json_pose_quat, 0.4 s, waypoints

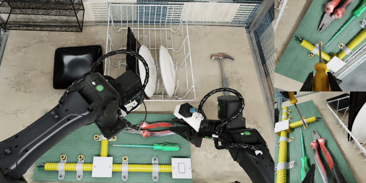R 229 -152 144, 28 80 -54, 92 -38 -9, 30. L 213 55 194, -1 0 -100, -81 -58 1, 24. Camera 14 -6 881, 42 -3 -91, -3 -100 2
{"right": {"position": [0.229, -0.152, 0.144], "rotation": [0.298, -0.740, -0.470, -0.377], "gripper": 0.030}, "left": {"position": [0.213, 0.055, 0.194], "rotation": [0.005, 0.890, -0.456, -0.006], "gripper": 0.024}}

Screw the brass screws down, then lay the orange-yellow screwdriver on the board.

{"right": {"position": [0.229, -0.151, 0.144], "rotation": [0.295, -0.740, -0.471, -0.380]}, "left": {"position": [0.213, 0.056, 0.192], "rotation": [0.002, 0.888, -0.459, -0.009], "gripper": 0.000}}
